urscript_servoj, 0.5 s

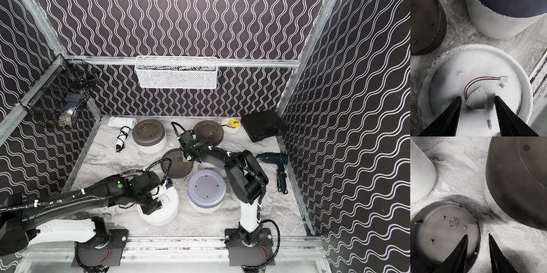R joints 39 106 72 -27 16 27, 375 -58 78, 54 8 -84, 14 -99 -1, 34. L joints -60 67 43 -44 1 -1, 126 84 91, 17 -32 -93, -86 -51 1, 55. Camera -153 -94 885, 62 -3 -78, -1 -100 3
servoj([0.6819, 1.8585, 1.2626, -0.4724, 0.2827, 0.4777]) # right
rq_move(161) # right
servoj([-1.0523, 1.1655, 0.7430, -0.7672, 0.0089, -0.0103]) # left
rq_move(104) # left

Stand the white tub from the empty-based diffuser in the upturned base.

servoj([0.6852, 1.8210, 1.2957, -0.5557, 0.2869, 0.4790]) # right
rq_move(163) # right
servoj([-1.0509, 1.1655, 0.7429, -0.7672, 0.0064, -0.0103]) # left
rq_move(102) # left
